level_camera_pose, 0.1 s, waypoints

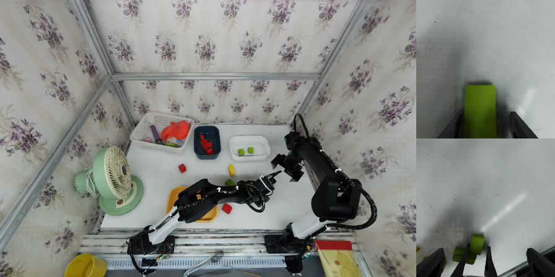R 385 764 415, 0 100 -1, 69 0 -72, 89. L 284 871 347, 49 82 31, 54 0 -84, 49. Camera 889, 1 77 64, 100 -1 0
R596691354500600499569500428089 L571718337549582531554500416049

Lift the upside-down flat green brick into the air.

R596691354500600499569499428089 L571717338549582531554499416049
